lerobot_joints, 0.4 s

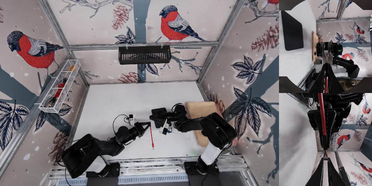R joints 26 102 36 64 -63 -91, 271 -5 180, -1 100 -1, 2 1 100, 12. L joints -45 81 13 68 16 -87, 224 17 180, 50 -87 -3, -3 -5 100, 7. Camera -101 73 891, 64 0 -77, -2 -100 -1
{"right_j1.pos": 25.8, "right_j2.pos": 102.4, "right_j3.pos": 35.6, "right_j4.pos": 64.2, "right_j5.pos": -63.4, "right_j6.pos": -91.2, "right_grip.pos": 13, "left_j1.pos": -44.6, "left_j2.pos": 81.3, "left_j3.pos": 12.5, "left_j4.pos": 67.6, "left_j5.pos": 15.6, "left_j6.pos": -87.0, "left_grip.pos": 8}

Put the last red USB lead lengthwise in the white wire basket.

{"right_j1.pos": 27.3, "right_j2.pos": 102.1, "right_j3.pos": 34.6, "right_j4.pos": 63.0, "right_j5.pos": -69.1, "right_j6.pos": -91.8, "right_grip.pos": 0, "left_j1.pos": -43.0, "left_j2.pos": 81.5, "left_j3.pos": 13.4, "left_j4.pos": 68.5, "left_j5.pos": 10.4, "left_j6.pos": -87.5, "left_grip.pos": 0}
